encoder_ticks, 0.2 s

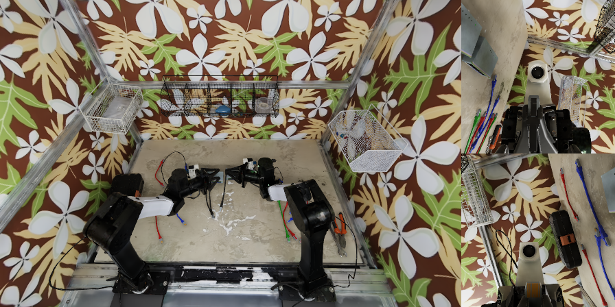R joints 20 116 59 46 -51 95, 418 -6 160, 30 95 -12, -26 -4 -96, 11. L joints -24 99 42 48 26 -97, 391 42 172, 60 -78 -17, 27 0 96, 41. Camera -97 -48 886, 65 4 -76, 4 -100 -2
2272,3366,2721,2571,1472,3125,11,1774,3179,2524,2595,2345,948,41

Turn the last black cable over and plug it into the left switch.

2274,3369,2705,2630,1489,3160,0,1774,3179,2524,2595,2345,948,42
